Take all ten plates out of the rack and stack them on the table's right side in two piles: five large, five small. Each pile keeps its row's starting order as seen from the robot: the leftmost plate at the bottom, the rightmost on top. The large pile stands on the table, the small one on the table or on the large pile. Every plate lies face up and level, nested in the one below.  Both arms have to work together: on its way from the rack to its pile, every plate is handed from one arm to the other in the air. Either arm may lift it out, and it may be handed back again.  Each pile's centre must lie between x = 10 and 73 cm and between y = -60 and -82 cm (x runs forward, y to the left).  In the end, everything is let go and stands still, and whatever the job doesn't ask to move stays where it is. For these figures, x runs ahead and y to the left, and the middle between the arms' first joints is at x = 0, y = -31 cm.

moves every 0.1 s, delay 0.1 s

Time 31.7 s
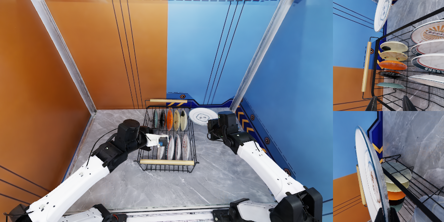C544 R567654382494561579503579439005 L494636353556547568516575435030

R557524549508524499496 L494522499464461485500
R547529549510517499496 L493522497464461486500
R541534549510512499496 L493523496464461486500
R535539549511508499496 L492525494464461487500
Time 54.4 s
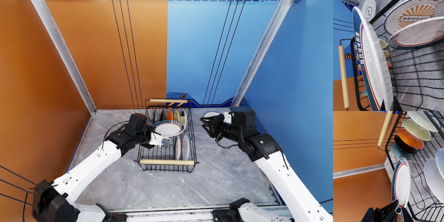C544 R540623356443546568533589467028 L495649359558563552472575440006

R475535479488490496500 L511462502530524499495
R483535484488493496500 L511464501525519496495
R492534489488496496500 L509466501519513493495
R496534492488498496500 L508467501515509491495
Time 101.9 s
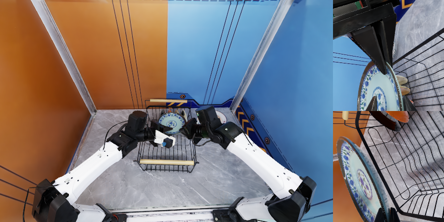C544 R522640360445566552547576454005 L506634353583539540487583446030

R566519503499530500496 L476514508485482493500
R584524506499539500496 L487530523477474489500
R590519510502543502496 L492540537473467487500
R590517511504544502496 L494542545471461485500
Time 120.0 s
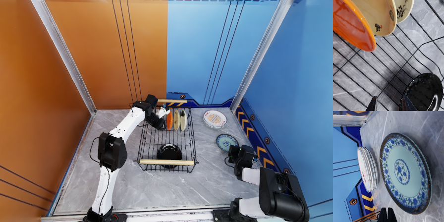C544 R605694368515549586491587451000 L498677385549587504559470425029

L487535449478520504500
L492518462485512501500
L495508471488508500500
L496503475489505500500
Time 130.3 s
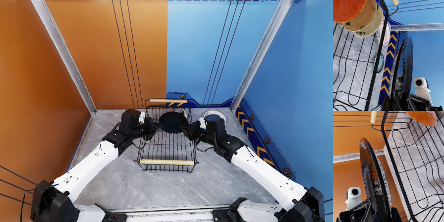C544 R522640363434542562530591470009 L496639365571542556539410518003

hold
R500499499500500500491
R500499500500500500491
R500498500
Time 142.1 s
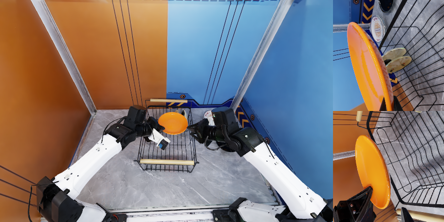C544 R530631353442560555543580459029 L500639360566557548454582466006

L500501502
L500501502
L500501502
L500501502
L500501502
L500501502
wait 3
R494505506
R488511511499500500500
R480519517498500500500
R474526522497500500500
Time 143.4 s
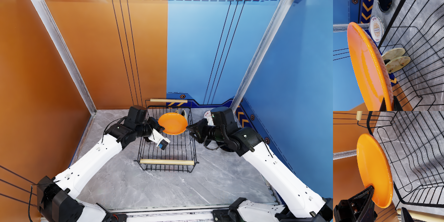C544 R527633354441560553543580458029 L500640361566558548454582465006

R478524521
R483520518
R492513512500502501490
R496510507500502500490
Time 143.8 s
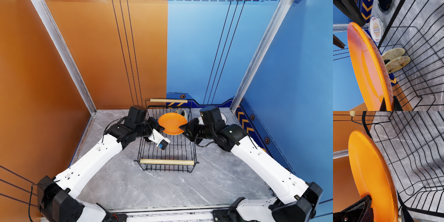C544 R521637359440561552543579457026 L500640361566558548454582465006

R498510505500502500493
R498508505
R498508504
R498507504
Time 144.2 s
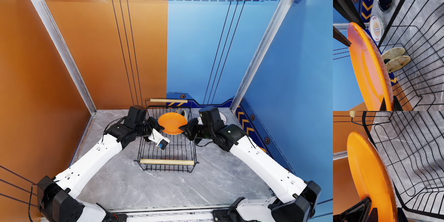C544 R521638359440561552542579456019 L499640361566558549454582465006

R499506503500501499490
R500505502500501499490
R500503502500500499495 L501499499
L501499498
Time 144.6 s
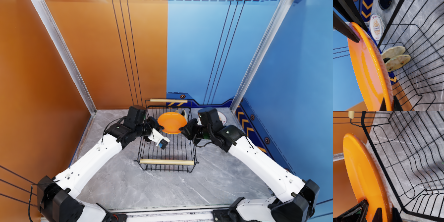C544 R521640360441561553543579456009 L499639361565557549454582465006

hold
hold
R500500500500500500491
R500500500500500500491
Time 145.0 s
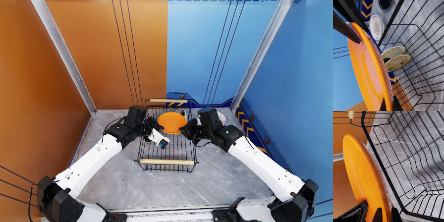C544 R521640360441561553543579455006 L499639362565557549455582465006

R500499500500499500495
R500499500501499500495
R500499500501499500495
L500499498500500500524
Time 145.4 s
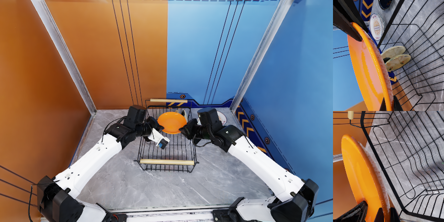C544 R521640360441561553542579455005 L499639362565557549455582465006

L500499498500500500524
L495495495500500500518
L489491492
R509503500499504500496 L481485487499498499500
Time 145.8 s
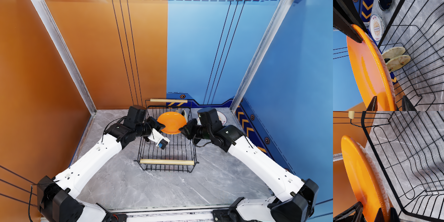C544 R521640360441561553543579456005 L499639361566558548454582465029

R518505501499508500496 L476479483498497498500
R542511502499519500496 L481486493493490493500
R564511504500530500496 L491498504486483488500
R582511506502538501496 L505517516478476482500
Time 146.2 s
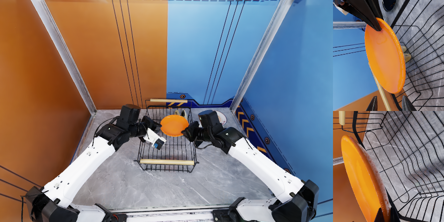C544 R530648360450566556541575448005 L495633357567555550461583460029

R588510508503542501496 L513528527473471478500
R591514510502544501496 L517537535470467476500
R590516510502545500496 L519540539469464475500
R587521509502542500496 L519536539470462474500
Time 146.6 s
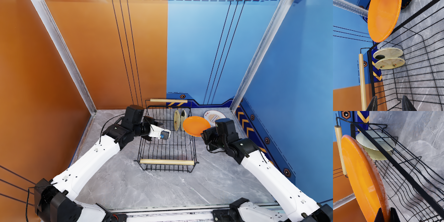C544 R558654363478567571518575436005 L500641365565555552493573432029

R584524508502539500496 L519531539472461473500
R577529507503532500496 L518530539472461472500
R570531508504527500496 L517530539472461472500
R559538509505518500496 L517528540472460472500
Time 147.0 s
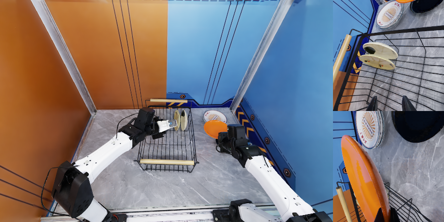C544 R583668364505569572496572431005 L506651374560556557534547418029

R552542512506512500496 L517524541473460472500
R543543513506506499496 L519519542475460472500
R534539515507501499496 L519519542476460472500
R525527517509498499496 L523526547475460472500
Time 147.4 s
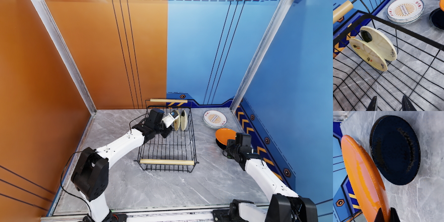C544 R599687364514572568486570430005 L513661385554559560568511428029

R521518518510497499496 L527534551475461473500
R514506517510497499496 L522533546479467478500
R510499515509497499496 L516530537483473483500
R504493512507497499496 L505517521490481490500
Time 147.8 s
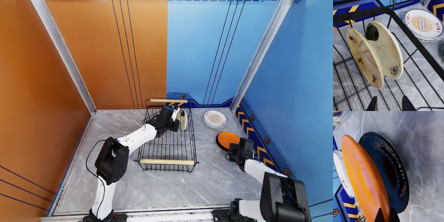C544 R605696367514569571487572432005 L522672398550561562585478453029

R502493508505498499496 L499506512496487495500
R501494505503499500496 L495503505499491499500
R501496503 L495503504500494501500
R501497502 L495503504501495502500
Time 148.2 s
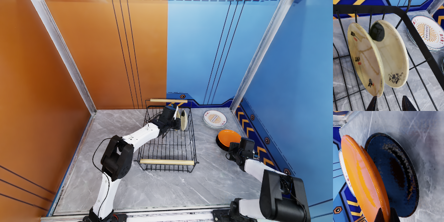C544 R605694368513567573489575434005 L523672400549561562587470460029

R501497502 L495503504501495502500
R501497502 L496503503501496502500
R501498502 L497503502501498502500
R501498502 L498503502
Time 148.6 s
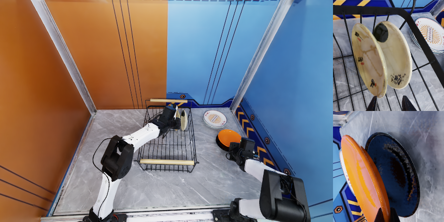C544 R605694369513566574489575435005 L522672401546561565589472463029

R501498502 L499503501
R500498501 L500503500
R500498501 L500503500
R500498501 L500503500
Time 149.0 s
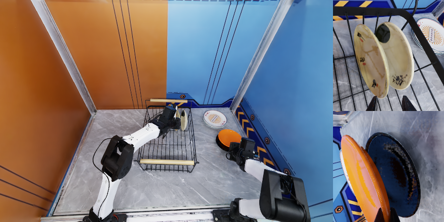C544 R606694369513566574489575435005 L522673401545561565589472464029

R500498501 L500503500
R500498501 L500503500
R500498501 L501503500
L501502500
R500498501
hold
R500498501
R500498501
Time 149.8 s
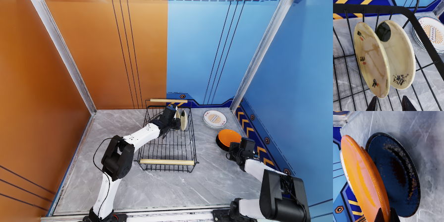C544 R606694369513566574488575435005 L522673401545561565589473464029

R500498501
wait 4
R499506501500501500496 L504504505
R499512501500501501496 L508508510500500499500
R499520502501502502496 L514514517
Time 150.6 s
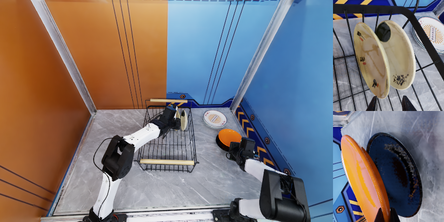C544 R606694370513565575488576436005 L522674403545561565589473464029

R498528502500502503496 L516519520
R497530499500502502496 L514516518
R497528497 L511511514
R498520497 L506503508
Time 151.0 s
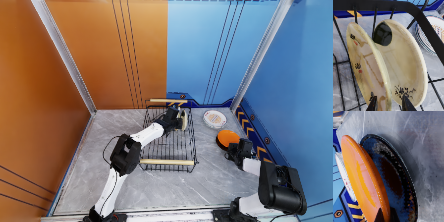C544 R606701371513566574485575435005 L527681409545562565589473464029

R500514497 L504497503
R500510496501501500507 L501496500500500499492
R499510495 L500496499500500499492
R498511493498500500514 L499496499500500498479
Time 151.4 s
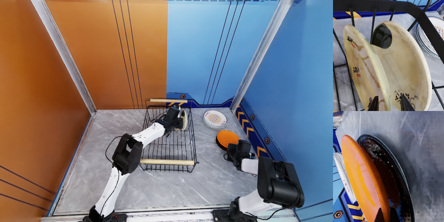C544 R606702372513564576485577438005 L527681410545561565589473463022

R498513492497500500509 L499496499500500498484
R498514491497500501505 L498496499500500496494
R498515490496500501500 L498495498500501495500
R497512486496500501500 L498490494500501495500
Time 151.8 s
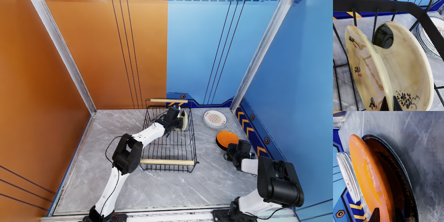C544 R606703372513564576485577438015 L527682410545560566589473463005

R496505485497500500500 L499485489500501495500
R495496479 L499471480499501494506
R493492472 L498456474498501494500
R488481471497497501500 L495439468500502495500
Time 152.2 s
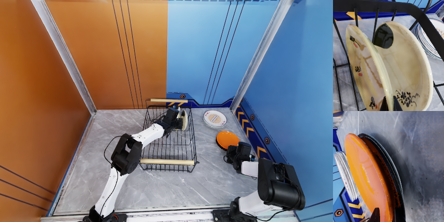C544 R605701368513562577485578439015 L526680408546560566589472464005

R483473472495494501500 L494425466502504497500
R473462474494489501500 L485414466508509501490
R465455476492485501500 L475410468513514506495
R460447479491481500506 L471424468519520513495
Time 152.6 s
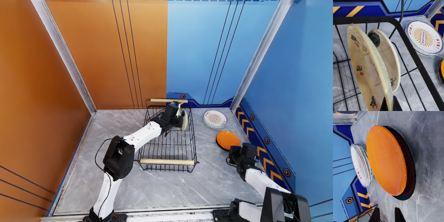C544 R600685363510558581489581443015 L525661399550558564586474456005

R458444479490480500506 L470442468523524519496
R458448476489480500506 L471466470525527524496
R457451474488480500500 L473481471527530527496
R458451473488480500500 L475485470529532527496
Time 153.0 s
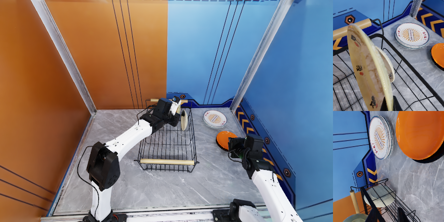C544 R588660361495557582501582443022 L518649390554556563574502433005

R458448473489480500500 L477481469531534527496
R458447473490480499506 L478473468533534525496
R458450474491479499506 L478468469534535524496
R454461477491478498505 L478470468534535524496
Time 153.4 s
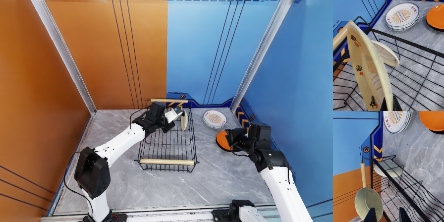C544 R575637357479557580513582445027 L512649381558558557543538418005

R450470479491478498500 L478474468533535525496
R441485483492476498500 L478479466532535526496
R437493487493476497500 L478483465531535526496
R436505493494477497500 L477485465530534526496
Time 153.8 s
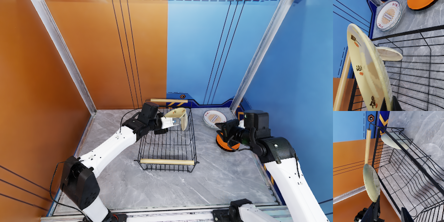C544 R556628354460560569528580447029 L507644373562558553501567426005

R436507497497478497500 L477486465529533525496
R446507500499482498500 L480488469525530522496
R454501503502485499500 L482490471522526519496
R469494505503489500500 L486493477516520514496
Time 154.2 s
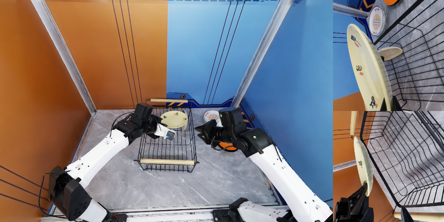C544 R535633353447565555542576451029 L502641365563560550464579450005

R478490504504492501500 L488495481511515510496
R489489502504495501500 L491495486506509505496
R494490499504496500500 L493495489503505502496
R497491498503497500500 L494493491501503499496
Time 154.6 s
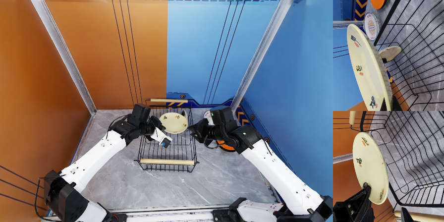C544 R531633354444564553544577454029 L501641363562563548450578462005

R497491497503497500500 L494492492
R498492497502498500500 L495491492500501497496
R498492497502498500500 L495491492500501497496
R499493498 L496492493500500497496
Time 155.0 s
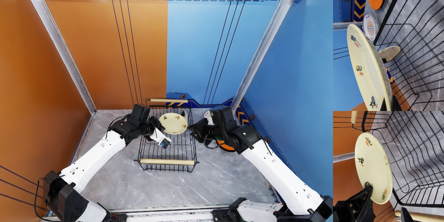C544 R530632354444563554544578455029 L500640362562562547450578463005

R500496498 L498496495
R500499497 L500500498
R500501497 L500503500
R501502498 L500503501
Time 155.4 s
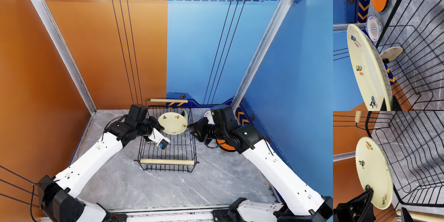C544 R530631354443562554545579457029 L499639360564561547451580465005

R501501498 L500503501
R501501498 L500502501
R502501499 L501501502
hold
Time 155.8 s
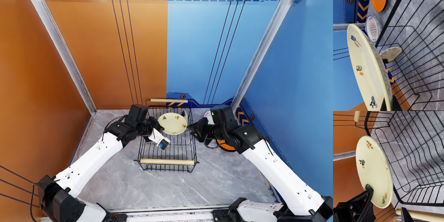C544 R530631354443563553545578457029 L499639360564561547451579463005

hold
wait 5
R494506505499500501500
R488513510498500502500
R482523516497500504500
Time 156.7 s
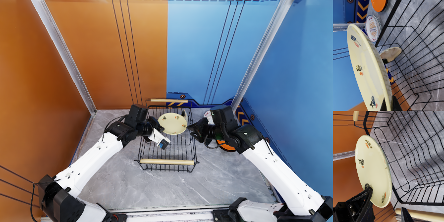C544 R530631354443563553545578457029 L499640360564561547451579463005

R476532522496500506500
R477534521495501505500 L500498500
R480528518496501505500 L500498500
R486515512499501504490 L500498500
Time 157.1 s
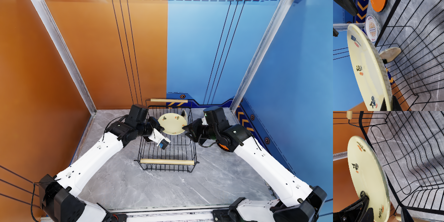C544 R524639358441563550543577454029 L499640360564561547451579463005

R491509508499501504490 L500498500
R494508505499501502494 L500498500
R495510504 L500498500
R496511504 L500498501
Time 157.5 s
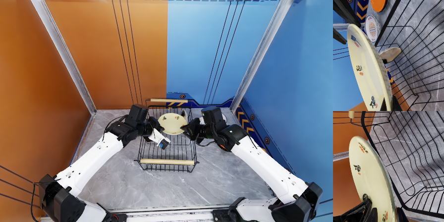C544 R523638359440561551541579455020 L499640360564561547451579463005

R496512504 L500498500
R497511503498501500490
R498509502498501500490
R499504501499500500494
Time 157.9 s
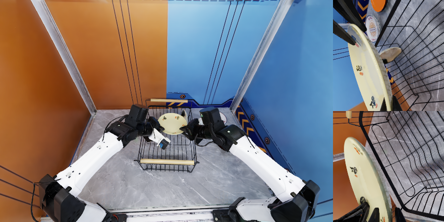C544 R522641360440562550541578453010 L499640360564561547451579463005

hold
hold
hold
R501500500500500500490
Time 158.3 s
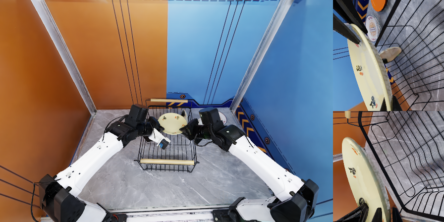C544 R522641360440562551540578453010 L499640361563561547451579463005

R501500500500500500490
hold
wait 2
L499499500500501500526
L499498499500501500526
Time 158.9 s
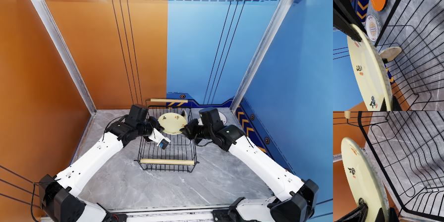C544 R522641360440562551540578453004 L499639361563561547451579463010

L494494495500501500519
L489491491
R509499500500505500497 L482485486498500499500
R519501501500509499497 L476482482496499498500
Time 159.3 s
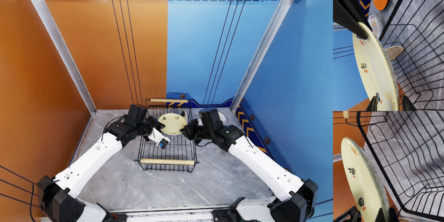C544 R522642360440562550541578452004 L498636360564559549453581464030

R546505502499522498497 L486493489489493493500
R571503504500534497497 L499506497482488488500
R591502505501544496497 L515524509473481481500
R599503506501549495497 L525535519468477477500
